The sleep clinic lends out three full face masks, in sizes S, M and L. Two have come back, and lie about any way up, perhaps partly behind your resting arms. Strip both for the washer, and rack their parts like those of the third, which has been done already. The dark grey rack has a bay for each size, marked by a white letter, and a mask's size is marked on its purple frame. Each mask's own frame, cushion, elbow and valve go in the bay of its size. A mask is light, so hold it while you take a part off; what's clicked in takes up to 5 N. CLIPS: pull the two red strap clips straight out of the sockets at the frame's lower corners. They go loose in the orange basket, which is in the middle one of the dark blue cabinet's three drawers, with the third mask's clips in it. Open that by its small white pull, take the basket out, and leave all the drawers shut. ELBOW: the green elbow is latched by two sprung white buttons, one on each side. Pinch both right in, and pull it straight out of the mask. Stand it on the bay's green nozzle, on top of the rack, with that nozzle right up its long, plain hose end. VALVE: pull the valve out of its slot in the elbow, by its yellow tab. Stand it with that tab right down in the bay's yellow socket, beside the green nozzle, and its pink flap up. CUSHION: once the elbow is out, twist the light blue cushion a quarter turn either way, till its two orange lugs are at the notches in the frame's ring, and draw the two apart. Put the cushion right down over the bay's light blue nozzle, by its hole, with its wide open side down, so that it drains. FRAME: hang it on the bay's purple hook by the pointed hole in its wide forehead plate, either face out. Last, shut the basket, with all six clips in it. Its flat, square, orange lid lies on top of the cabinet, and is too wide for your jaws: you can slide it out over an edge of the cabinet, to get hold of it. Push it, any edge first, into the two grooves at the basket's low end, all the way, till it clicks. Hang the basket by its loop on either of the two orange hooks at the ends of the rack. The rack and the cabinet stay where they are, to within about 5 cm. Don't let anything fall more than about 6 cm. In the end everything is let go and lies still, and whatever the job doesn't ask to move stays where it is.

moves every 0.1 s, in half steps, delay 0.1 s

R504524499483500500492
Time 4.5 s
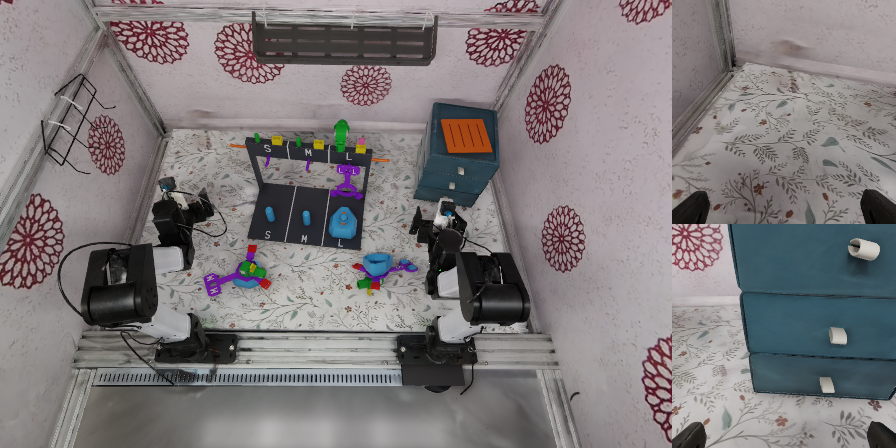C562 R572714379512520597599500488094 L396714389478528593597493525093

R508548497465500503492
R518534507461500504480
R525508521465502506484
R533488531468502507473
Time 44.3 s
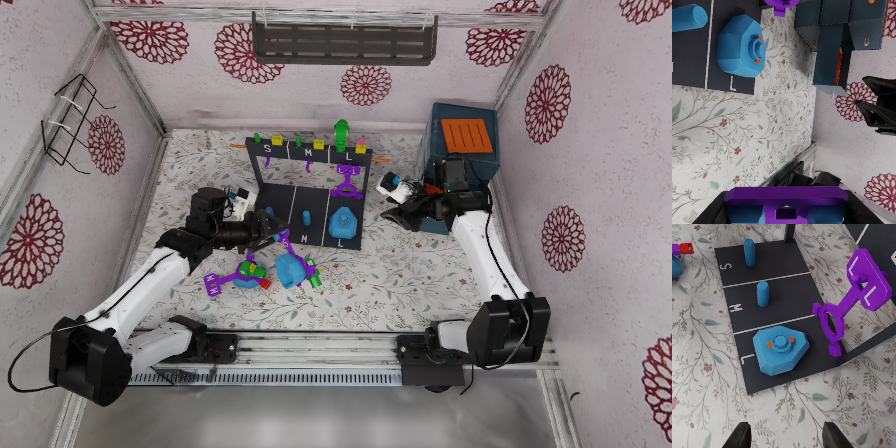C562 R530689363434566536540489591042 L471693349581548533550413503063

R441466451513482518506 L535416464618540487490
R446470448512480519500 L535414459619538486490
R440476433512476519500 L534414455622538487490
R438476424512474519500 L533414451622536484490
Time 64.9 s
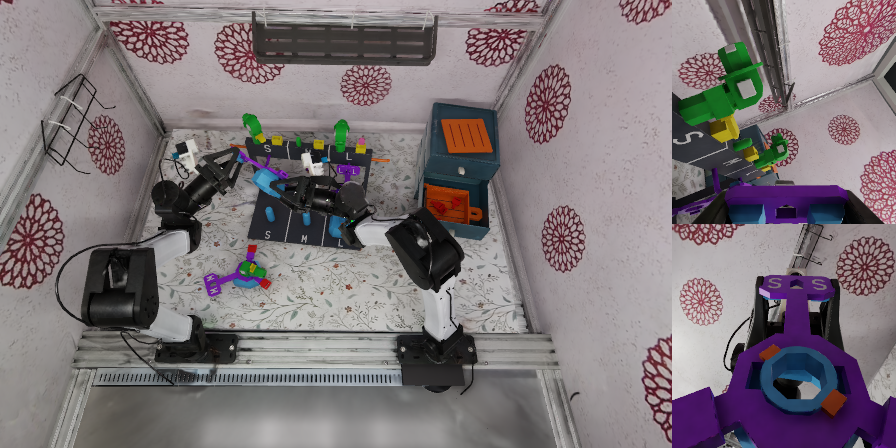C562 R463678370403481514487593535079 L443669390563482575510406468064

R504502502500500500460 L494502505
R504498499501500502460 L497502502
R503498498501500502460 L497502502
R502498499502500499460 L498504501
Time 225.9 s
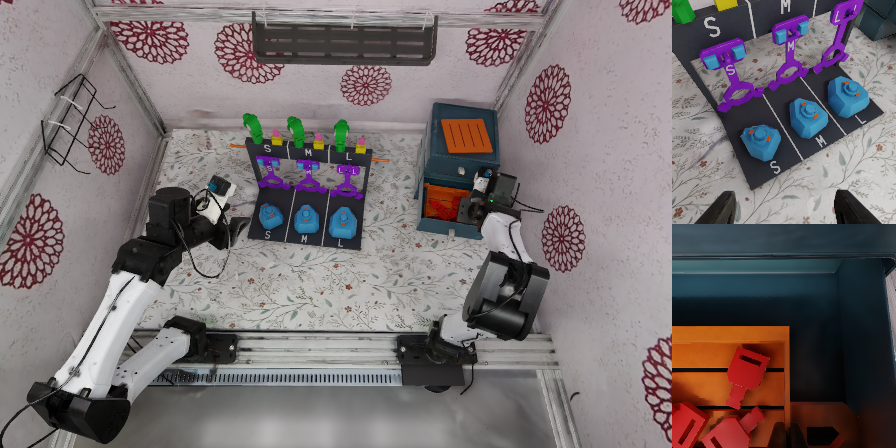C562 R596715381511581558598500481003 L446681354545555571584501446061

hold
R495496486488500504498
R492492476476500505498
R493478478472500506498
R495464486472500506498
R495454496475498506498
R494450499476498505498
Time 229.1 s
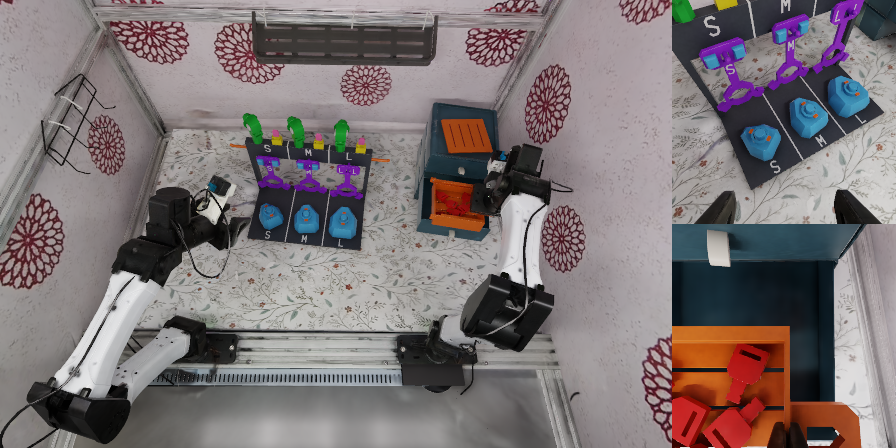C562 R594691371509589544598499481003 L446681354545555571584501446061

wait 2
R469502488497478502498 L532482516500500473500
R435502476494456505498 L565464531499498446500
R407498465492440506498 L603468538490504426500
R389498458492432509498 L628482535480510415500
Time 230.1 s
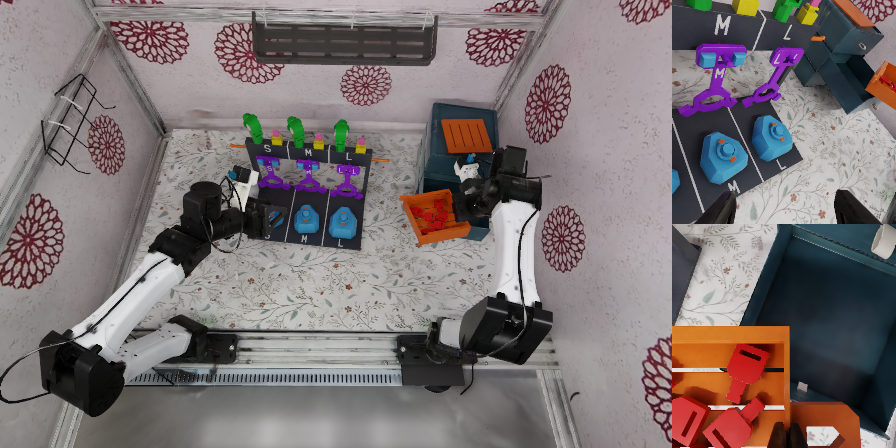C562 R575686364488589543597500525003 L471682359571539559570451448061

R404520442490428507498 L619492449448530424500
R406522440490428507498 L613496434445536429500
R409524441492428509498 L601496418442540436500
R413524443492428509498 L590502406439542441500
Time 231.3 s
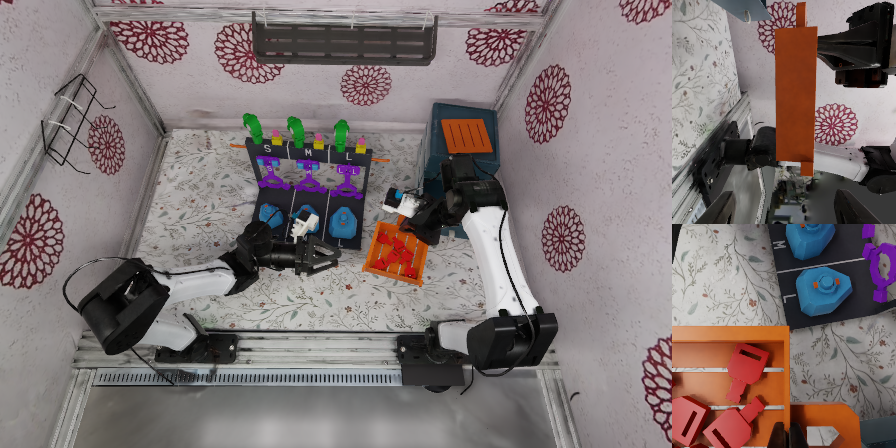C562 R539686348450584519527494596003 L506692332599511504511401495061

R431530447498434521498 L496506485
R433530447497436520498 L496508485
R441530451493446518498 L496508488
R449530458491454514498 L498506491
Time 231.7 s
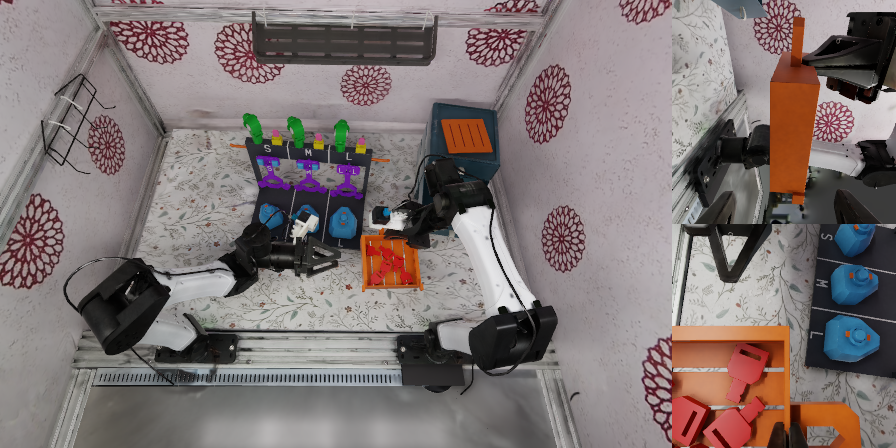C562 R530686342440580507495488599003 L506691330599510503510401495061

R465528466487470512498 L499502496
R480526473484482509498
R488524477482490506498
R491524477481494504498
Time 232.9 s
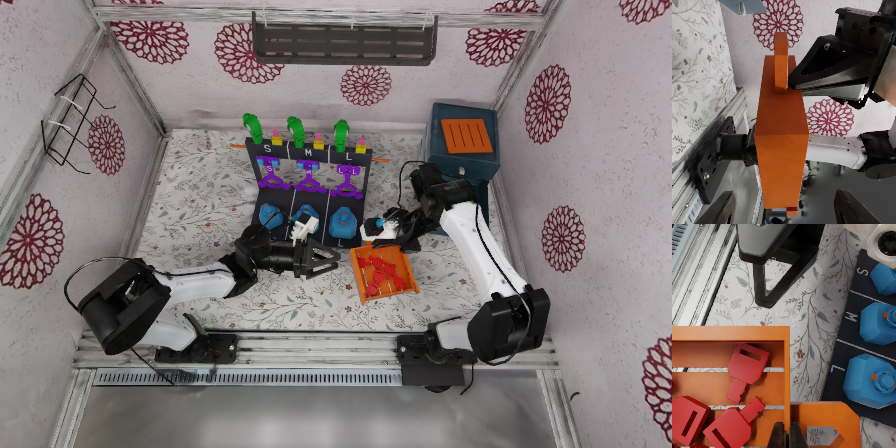C562 R524690338435576493479490597003 L505692330600509502509401495061

hold
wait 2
L515504504500498503494
L530506507501498504494
L544504509
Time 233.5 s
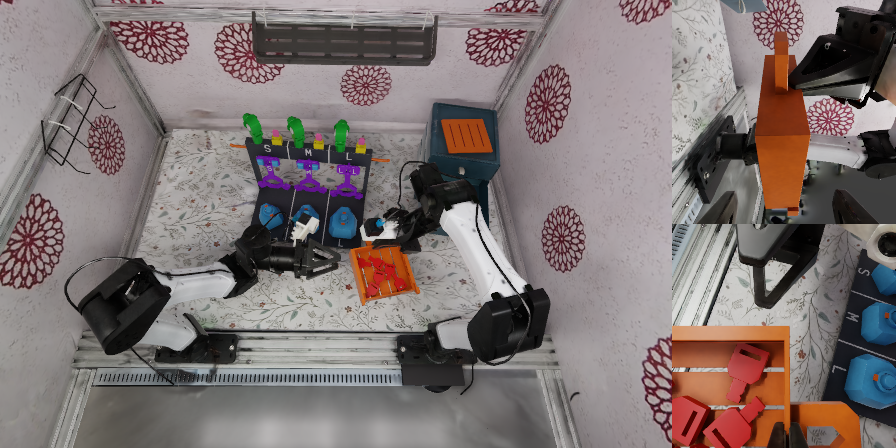C562 R524690338435576493479491597003 L506692329600510501510401495058

L551494515504496502500
L551488515506496498500
L548490511506498498500
L532490513506496498500
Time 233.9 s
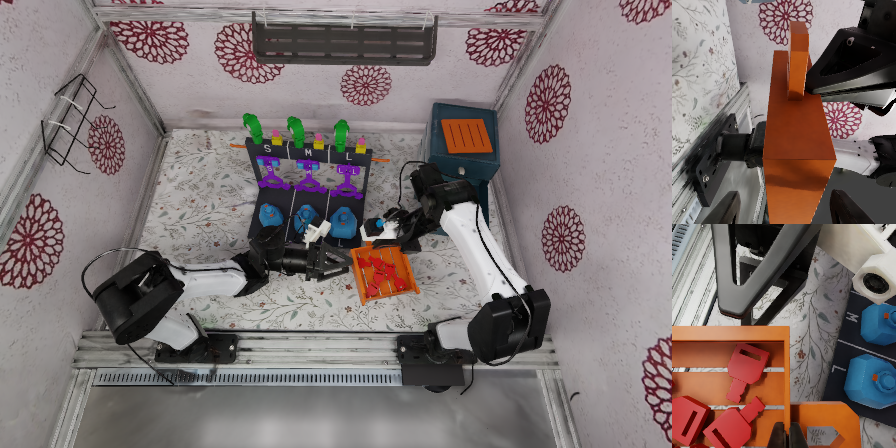C562 R524690338435576493479491597003 L513695328599513499512401497056

L518484514505496496500
L508482514506494495500
L508482514506496495500
L508482514506496495500
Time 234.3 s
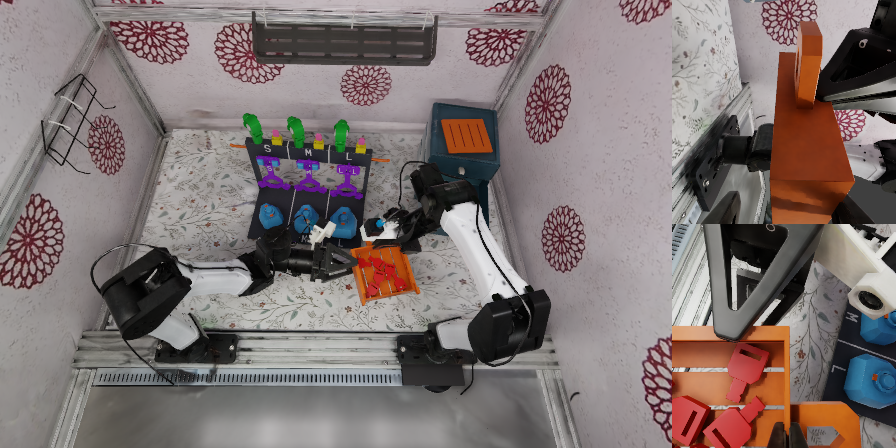C562 R524690338435576493479491597003 L515695328599513499513401497056

L508482511506496495500
L507484510505498496500
L505488506
L502494503503500498460
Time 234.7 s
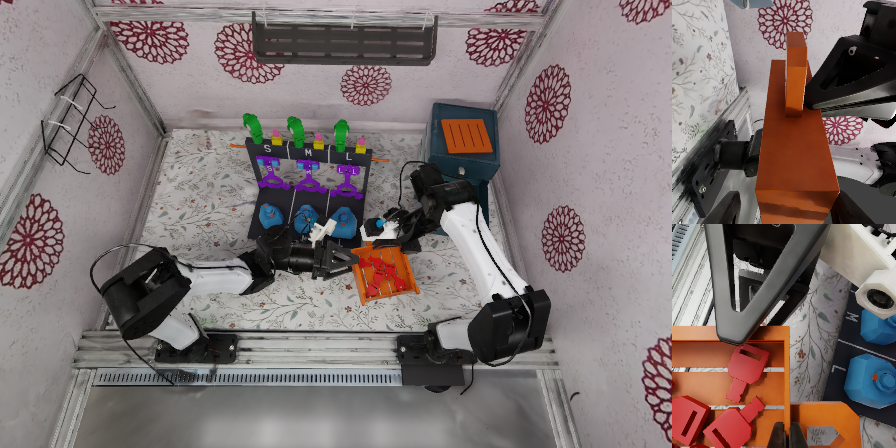C562 R524690338435576493479491597003 L516694329599512501512401496056

L501498502502500499460
L501500502500500500463
L500502500500500500465
L500502500500500500465
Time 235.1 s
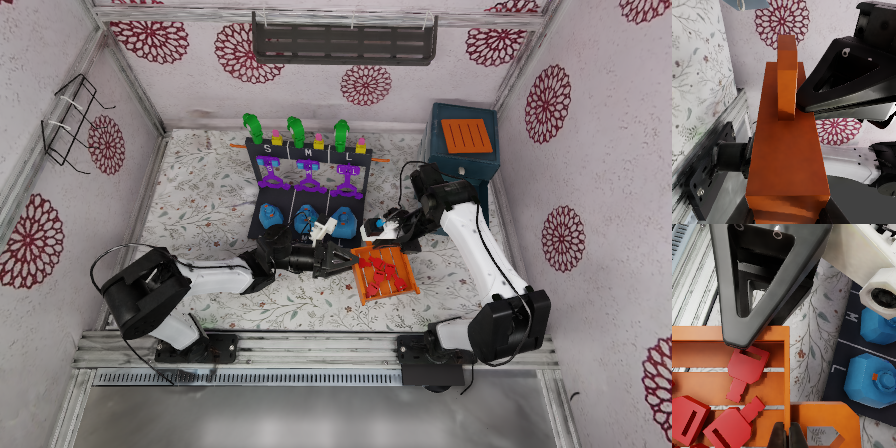C562 R524690338435576493479491597003 L516693329599511501511401495036

L500500500500500500465
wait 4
R500500500500500500521
R500500500500500500521
R500500500500500500515
L500492500
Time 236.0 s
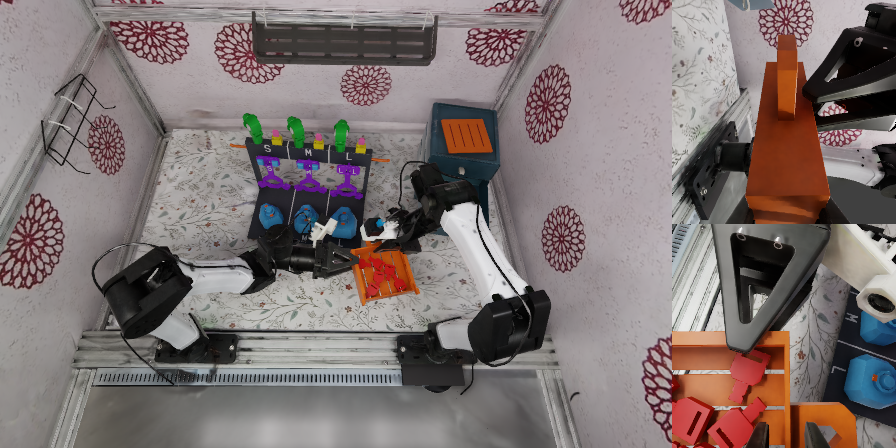C562 R524690338435575493479491597022 L516694330599513501513401496036

L499490498
L499490498
R514482509499506496500 L482484519500492497490
R526462518498512491500 L463478537500482497490
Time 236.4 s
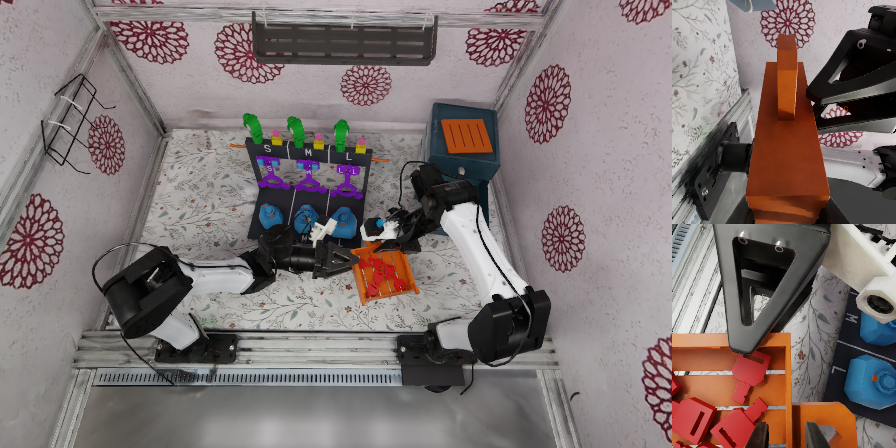C562 R524690338435575493479491597022 L516695330599513502513401496036

R547462540506534488500 L444468552500476497490
R567476560511554484500 L429464562499470496490
R574514550507562482500 L425466560498468497490
R568534542508562484500 L425476556496470498490
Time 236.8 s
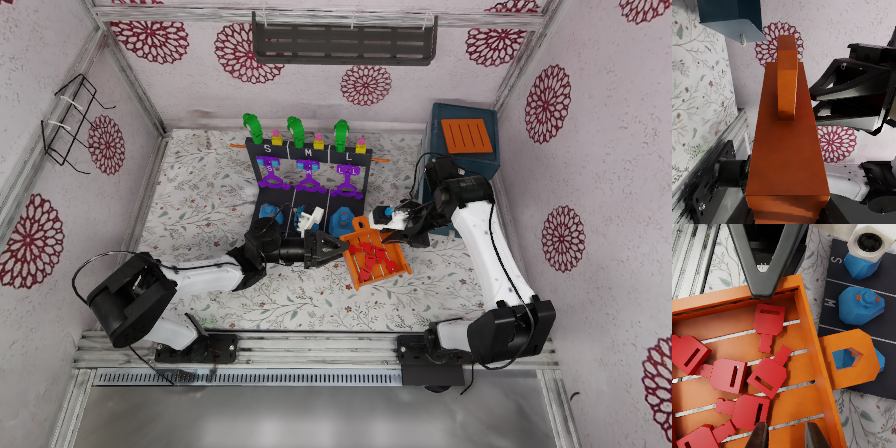C562 R530684342436577505496489599022 L509689338599510513511401495036

R556538545508560487506 L423480550494470499490
R551534559510558487506 L421468551496468495490
R561530572514568489506 L417460546500468493490
R572530574518578494500 L417468542498468494490
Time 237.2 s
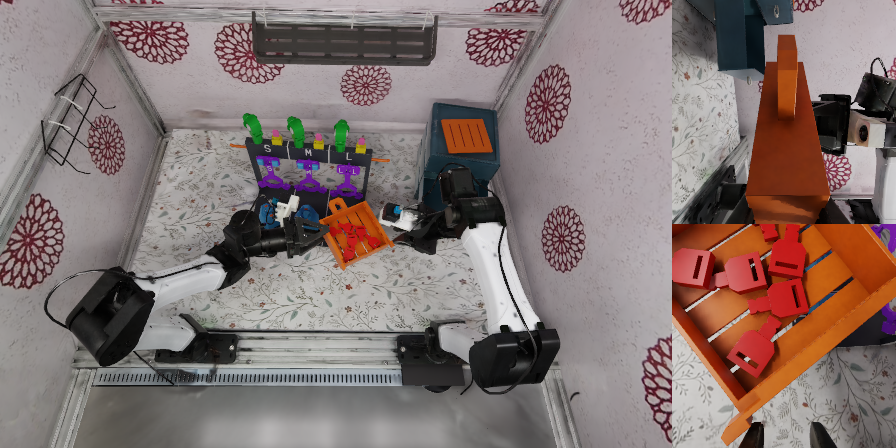C562 R537689345443579523523488597028 L497685347595509529511401496036

R579532563519580496500 L413484537494468495490
R579528556522578499500 L412492536490466497490
R569514559523570501500 L409494532490466497490
R560500565524562502500 L408492531492466496490
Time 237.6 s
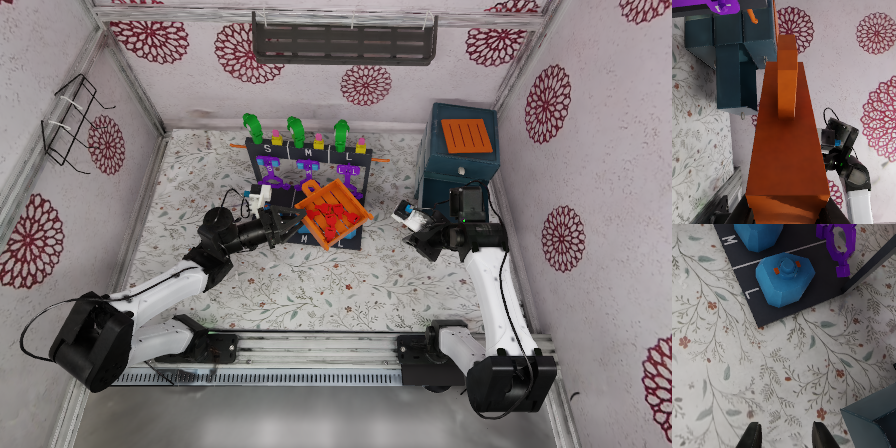C562 R547696349456578544555485582030 L483679354589505545508400495036

R567488570528566507500 L407494526494464495490
R578488569533574511500 L407498522492464496490
R588498554535580514506 L408498516494464495490
R589502543536582515506 L405498513495464494490
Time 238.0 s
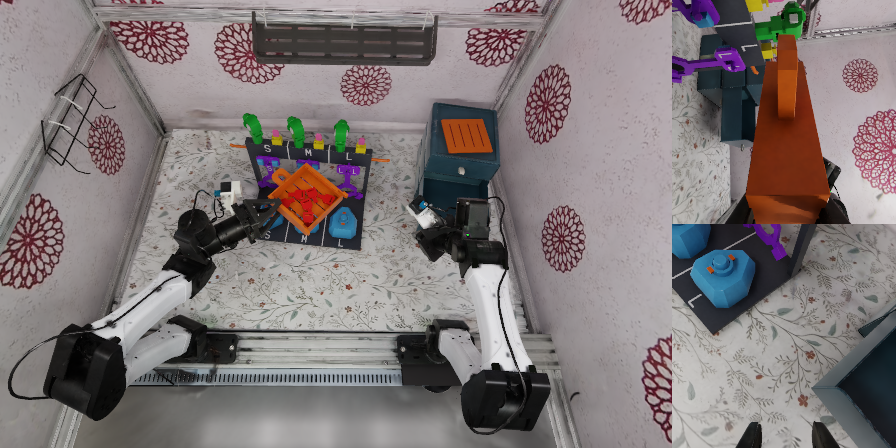C562 R555699354469572561578483560031 L469675358579502561507400495036

R583492541536572515506 L413498510495466494490
R574480542535564514500 L420498507497470492490
R572462546539562516500 L449504505495480494490
R573456545543562518500 L474510502494490495490
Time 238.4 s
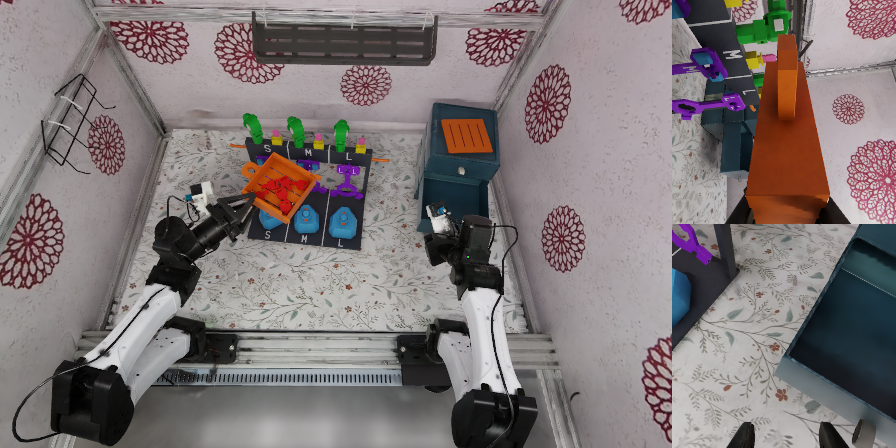C562 R564702356485564576594486530038 L455672360567498574505400493036

R585452537553566521500 L491516502490496497490
R593448528561570522500 L493516500493498498490
R583472525556560518500 L493514500493498498490
R570492528550550513500 L494510499495498496490
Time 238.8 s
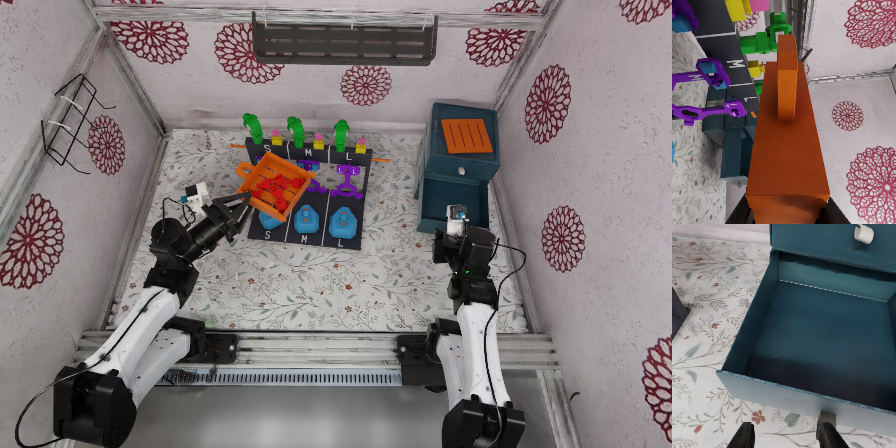C562 R573703358502549587600495501038 L453672360566499575505400494036

R551508539535534507500 L496508498
R540514547524522502500 L497504500
R535490561520516497500
R534468572524514495500
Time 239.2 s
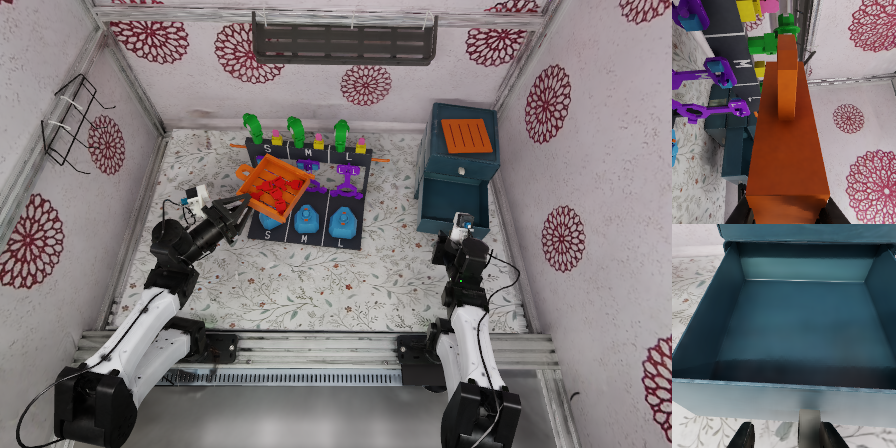C562 R578711361509544589599503488038 L453674360565500576503400497036

R532472573518512494500
R532458583521512492500
R534438599526510491500
R537428610530510490500
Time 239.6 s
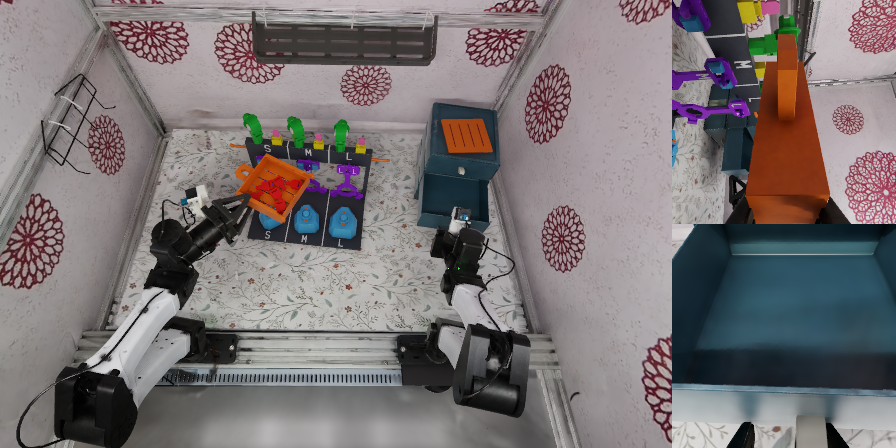C562 R580719368510550586599504486038 L453674360565500576503400497036

R535432618527510490500
R536438623527510490500
R535442628526510491500
R534446629524510489500
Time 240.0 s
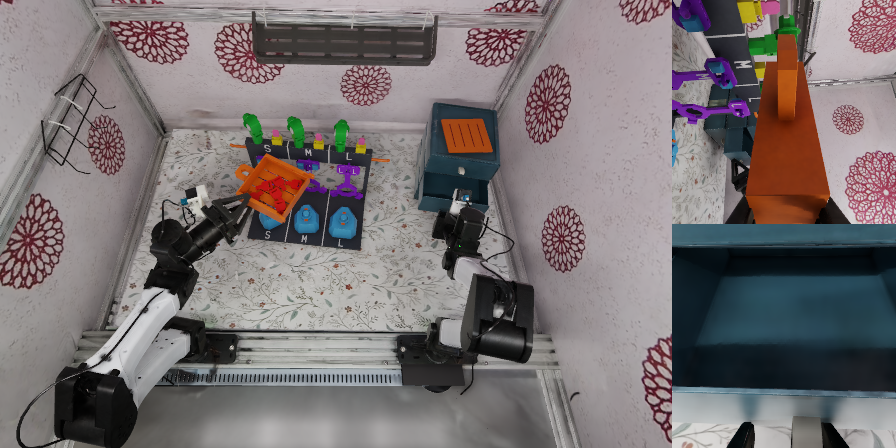C562 R582718382510550586599504486038 L453674360565500576503400497036

R532446613524510489500
R530448595523510491500
R527448580523508491500
R525450574523508491500
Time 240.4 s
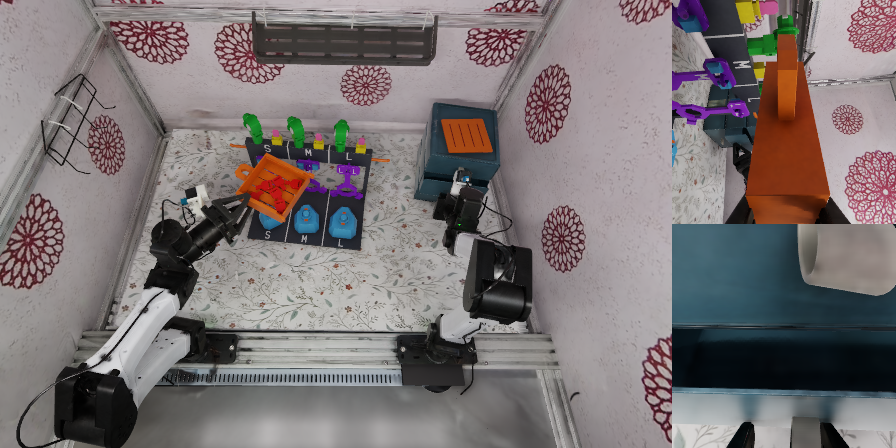C562 R584718395511549586599504486038 L453673360565500576503400497036

R523456558521508492500
R521458542520508493500
R518460531518508491500
R519460528518508491500
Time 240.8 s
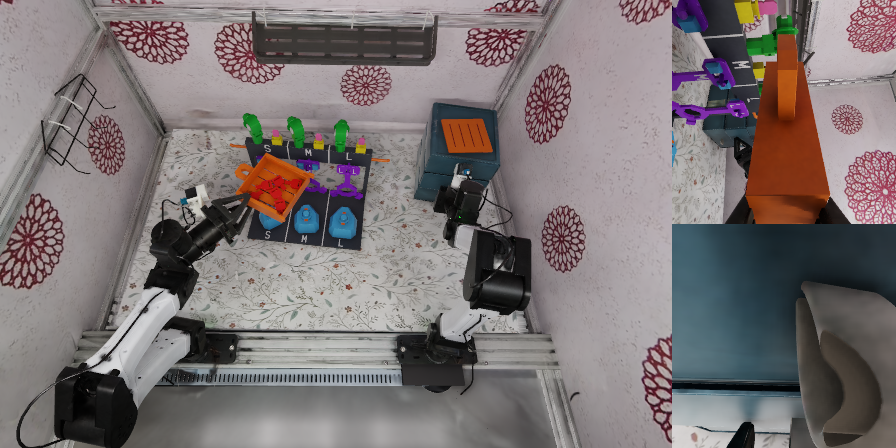C562 R585717400511548587599504486038 L453673360565499576503400496036

R517458530518508491500
R517458530520508493500
R514462502517508492500
R509472471514506495500
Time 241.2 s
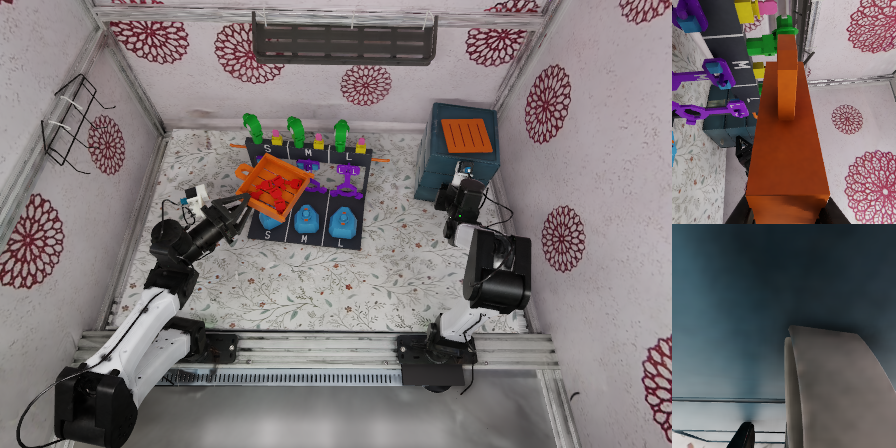C562 R586715401513546588599503484038 L453673360565499576503400496036

R501480447512504496500
R496482431508502497500
R499484451508502497500
R500488473506502498500
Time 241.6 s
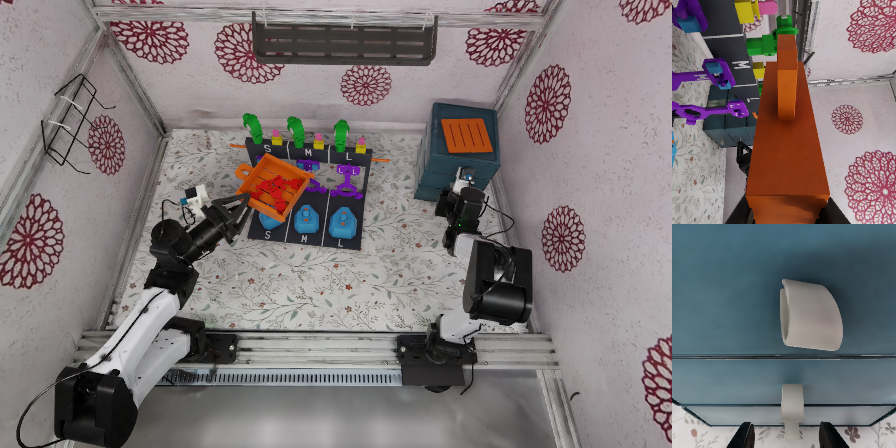C562 R586713395514542589599502483038 L453673360565499576503400496036

R502496486
R503502488
R503504488
R502502486
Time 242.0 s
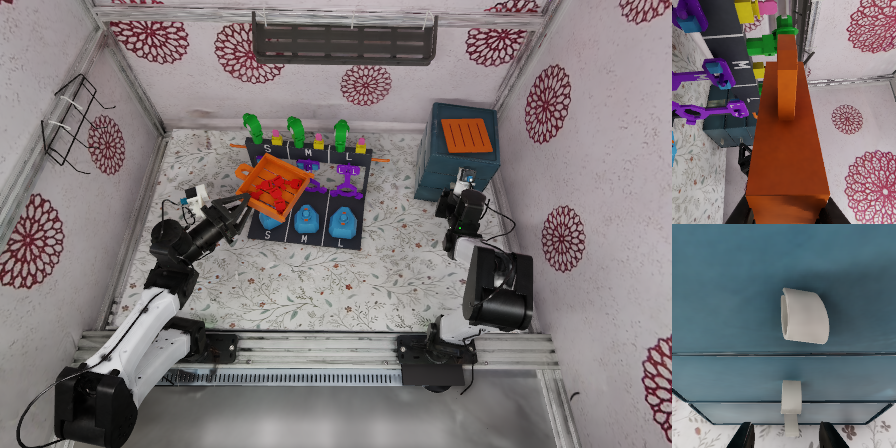C562 R586712394515540590599502483038 L453673360565499576503400496036

R502502489
R501494494
R502492499
R500496500
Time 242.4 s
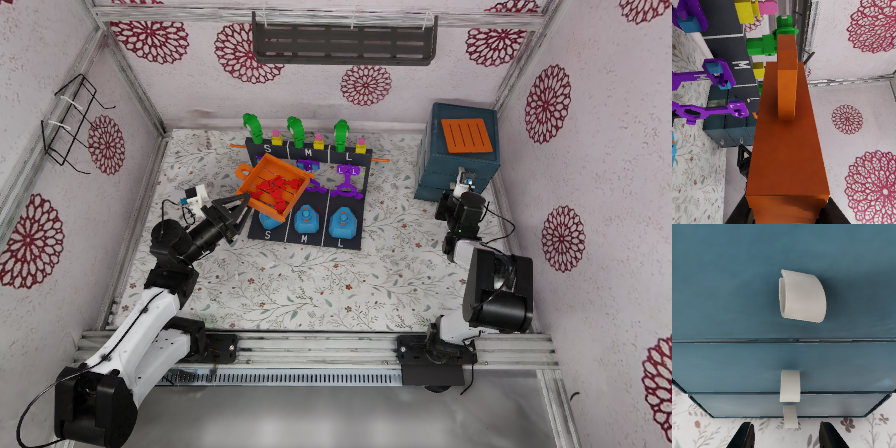C562 R586712393515541590598502483038 L453673360565499576503400497036

hold
hold
hold
R484510482481488502506
R468518464464478505506
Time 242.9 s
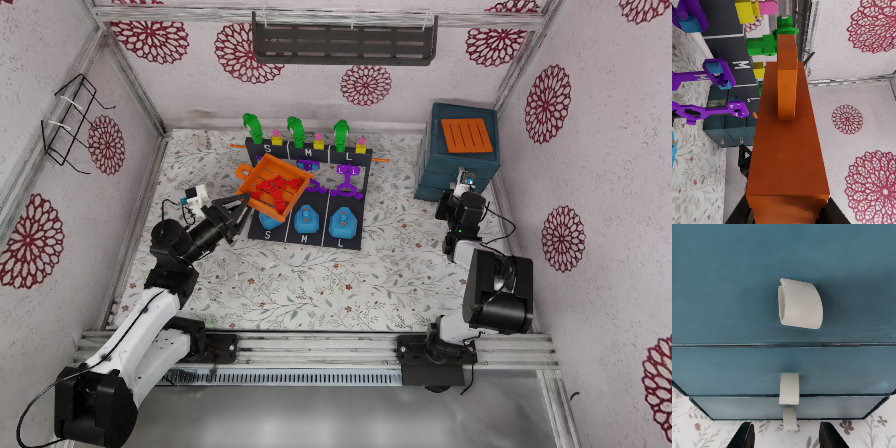C562 R586712392515540590598502482039 L453673360565499576503400497036

R464472465465470503505
R465424476474468505500
R471394491484472505500
R472394499488474504500
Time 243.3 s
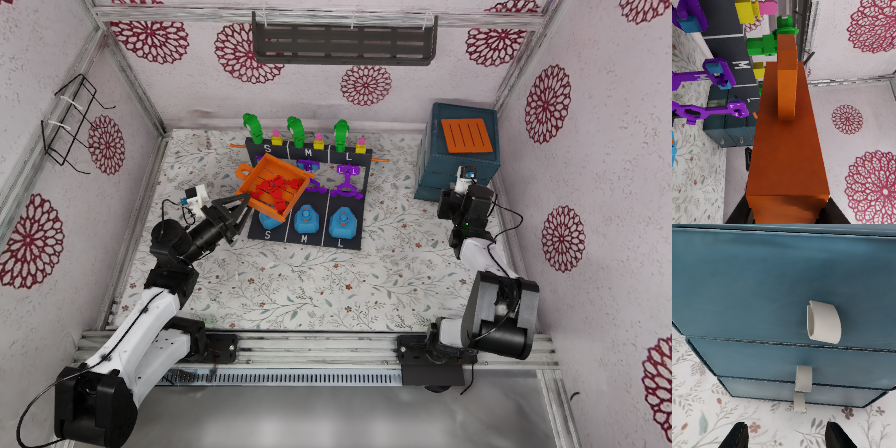C562 R583702390507548588600501492045 L453673360565499576503400497036

R470446493479480508500
R469490485472484509500
R473498490468486511500
R474484502471488511500
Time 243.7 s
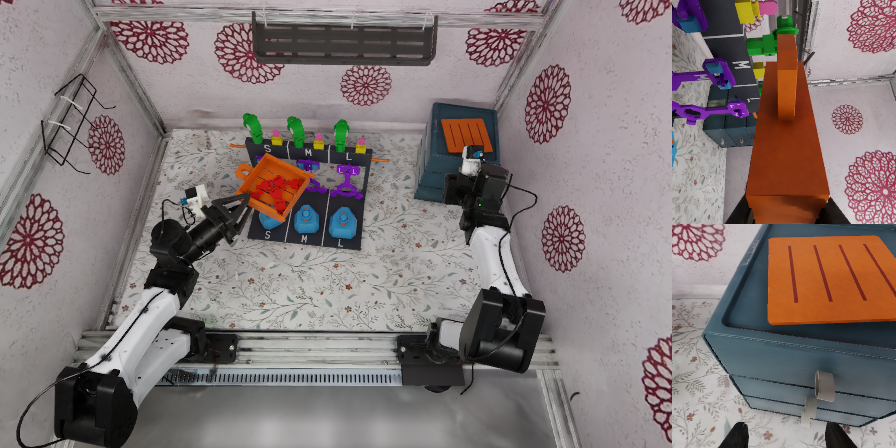C562 R580689390500550586600502499045 L453673360565499576503400497036

R479462535477490509508
R481460554477492509508
R484472572477492509500
R487482580479494508500
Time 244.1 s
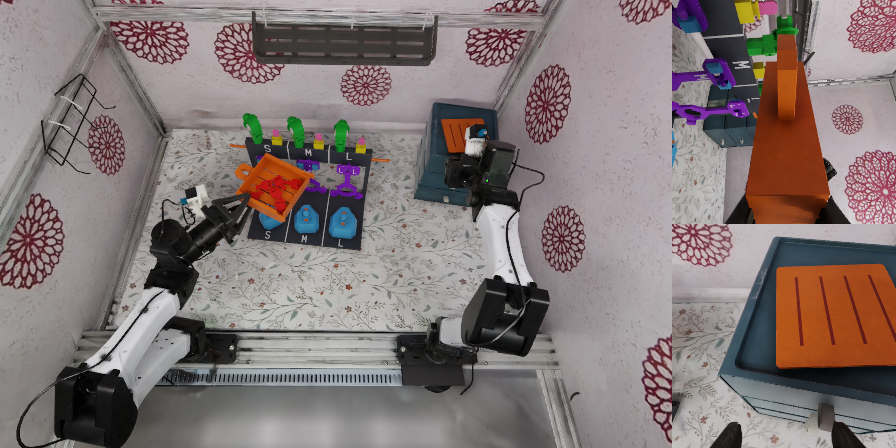C562 R579679398497555583600503502053 L453673360565499576503400496036

R494496576482496509500
R495506574482498506500
R507512580485498504500
R518512594488498501500
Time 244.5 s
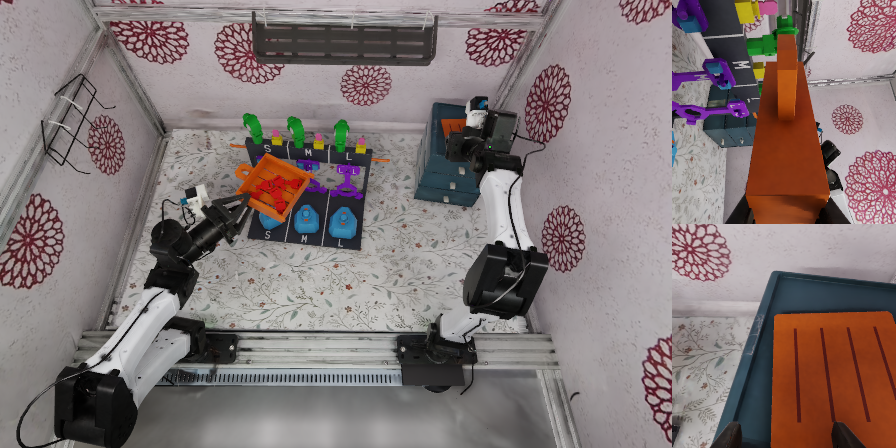C562 R580675412495558581600505503053 L453673360565499576503400496036

R531518602492500499506
R539526603492500496506
R539530593494498495505
R544528587495500494500
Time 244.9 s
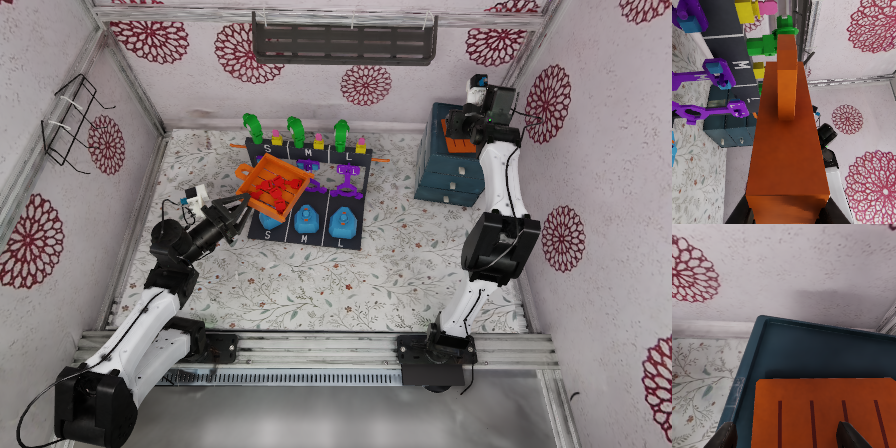C562 R583674429495558581600504503059 L453673360565499576503400496036

R537524567496500495500
R529520553498500497500
R516522528494498499500
R510524513493498500500
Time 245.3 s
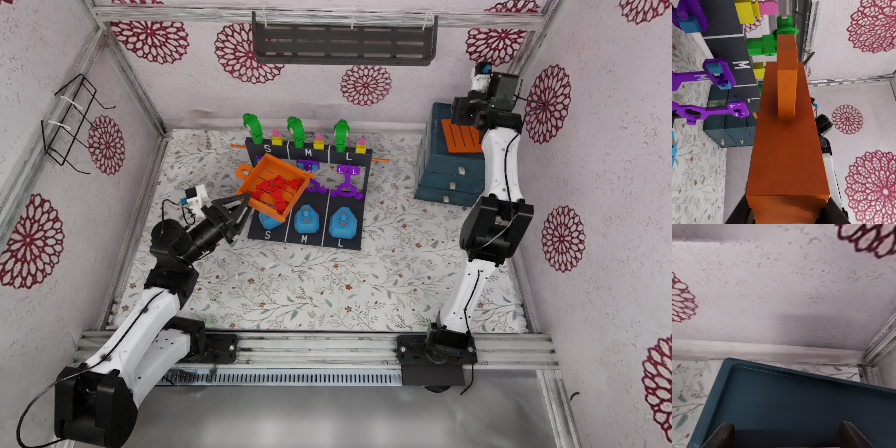C562 R589674440498555583600501502060 L453673360565499576503400496036

R505528504490498500500
R505528504491498502500
R504528505491498502500
R504528505493498500500
